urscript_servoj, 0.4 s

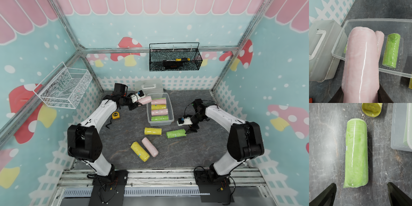R joints 10 100 70 -61 -29 -91, 289 -177 86, -8 46 -88, 99 17 0, 80. L joints -10 100 83 -34 34 54, 430 142 196, 43 -64 -64, -90 -36 -24, 37. Camera -53 41 797, 62 0 -78, 0 -100 0
servoj([0.1692, 1.7383, 1.2206, -1.0628, -0.4974, -1.5917]) # right
rq_move(38) # right
servoj([-0.1683, 1.7369, 1.4419, -0.5961, 0.5996, 0.9418]) # left
rq_move(153) # left

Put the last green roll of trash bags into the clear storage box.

servoj([0.1691, 1.7099, 1.2159, -1.0958, -0.5245, -1.6004]) # right
rq_move(37) # right
servoj([-0.4134, 2.1438, 2.1217, -1.1917, 0.6405, 0.8998]) # left
rq_move(255) # left
